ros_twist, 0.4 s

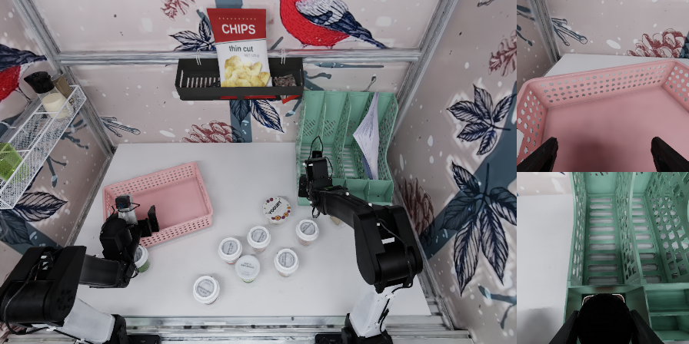R 476 -240 102, 73 -6 -68, -9 -100 0, 42. L 370 325 102, 95 12 -28, 12 -99 -3, 85. Camera -124 -59 875, 64 0 -76, 0 -100 -1

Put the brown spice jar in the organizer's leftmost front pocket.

right_twist: {linear: {x: 0.001, y: -0.001, z: 0.002}, angular: {x: 0.01, y: -0.02, z: -0.01}}
right_gripper: {position: 0.055}
left_twist: {linear: {x: 0.000, y: 0.000, z: 0.000}, angular: {x: 0.00, y: 0.00, z: 0.00}}
left_gripper: {position: 0.085}
